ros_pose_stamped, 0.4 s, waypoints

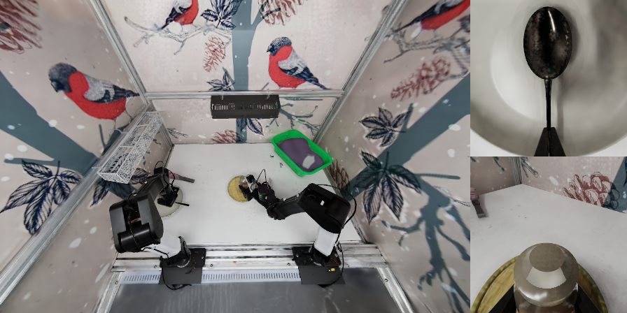R 340 10 76, 75 58 -31, 62 -79 1, 57. L 253 414 44, 2 9 -100, 97 -26 -1, 4. Camera -52 63 795, 64 0 -77, -1 -100 -1
right_pose: {position: {x: 0.3399, y: 0.0101, z: 0.0760}, orientation: {x: -0.764, y: -0.266, z: -0.556, w: 0.189}}
right_gripper: {position: 0.0569}
left_pose: {position: {x: 0.2535, y: 0.4137, z: 0.0437}, orientation: {x: -0.793, y: -0.607, z: -0.035, w: 0.032}}
left_gripper: {position: 0.0041}

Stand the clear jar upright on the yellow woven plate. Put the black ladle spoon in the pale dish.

right_pose: {position: {x: 0.3415, y: 0.0142, z: 0.0768}, orientation: {x: -0.756, y: -0.257, z: -0.570, w: 0.196}}
right_gripper: {position: 0.0160}
left_pose: {position: {x: 0.2538, y: 0.4188, z: 0.0366}, orientation: {x: -0.791, y: -0.609, z: -0.039, w: 0.035}}
left_gripper: {position: 0.0000}
